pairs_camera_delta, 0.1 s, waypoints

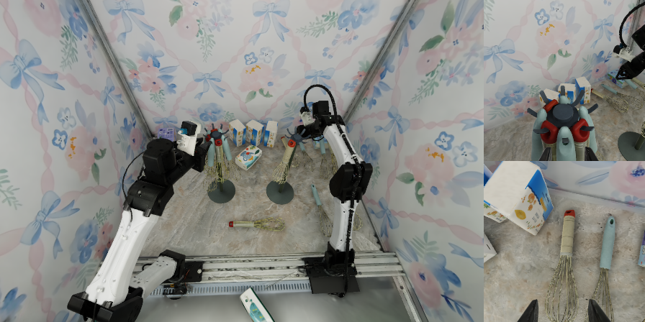R 294 -134 1000, -20 5 98, 96 -17 21, 39. L -120 -58 642, 45 -57 69, 88 41 -24, 27. Camera 913, 3 -60 -80

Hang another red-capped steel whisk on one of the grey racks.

R: position x=-4 y=+1 z=+32 rotation rx=+0.8 ry=+0.5 rz=+0.6 grip=+1 | L: position x=+0 y=+0 z=+1 rotation rx=-0.2 ry=+0.2 rz=+0.0 grip=-1
